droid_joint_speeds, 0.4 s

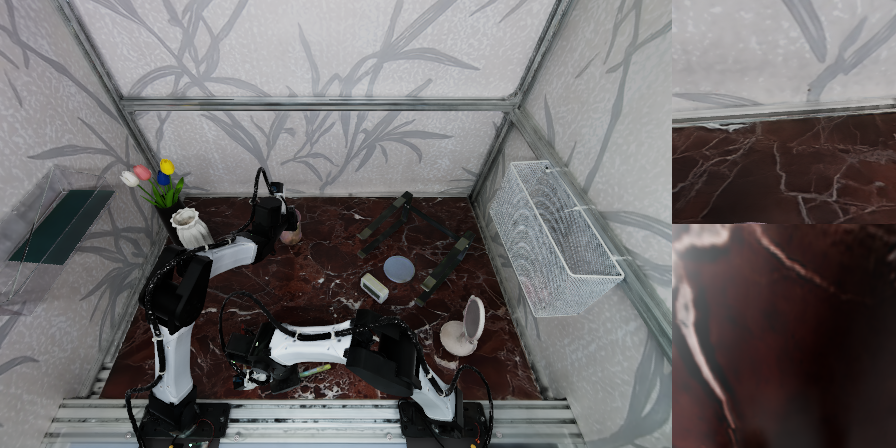R joints 77 122 88 -58 3 -31, 99 70 18, 4 -4 -100, 96 28 3, 36. L joints -23 120 79 18 -10 -11, 558 98 139, 89 -19 -40, -16 -98 11, 26. Camera -119 -54 885, 64 0 -77, 0 -100 0

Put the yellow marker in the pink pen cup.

[0.00, 0.01, 0.02, -0.04, 0.00, 0.00, 1.00, -0.03, -0.58, -0.18, -1.09, 0.04, -0.29, 0.66]
